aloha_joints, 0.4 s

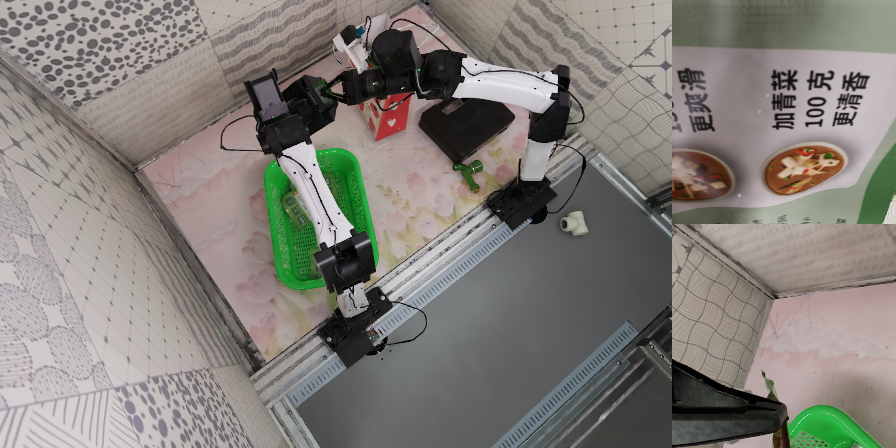R joints 42 109 111 -26 -1 43, 422 85 339, 65 63 -42, 28 -72 -64, 9. L joints -11 101 107 -47 52 -110, 416 96 342, 30 -87 -40, 86 6 50, 55. Camera -15 389 1033, 24 -19 -95, -59 -81 1
[-0.190, 1.765, 1.866, -0.825, 0.903, -1.928, 0.62, 0.737, 1.902, 1.940, -0.459, -0.025, 0.756, 0.10]

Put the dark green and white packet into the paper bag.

[-0.134, 1.759, 1.899, -1.047, 0.782, -1.601, 0.96, 0.734, 1.836, 1.989, -0.636, 0.095, 0.735, 0.00]
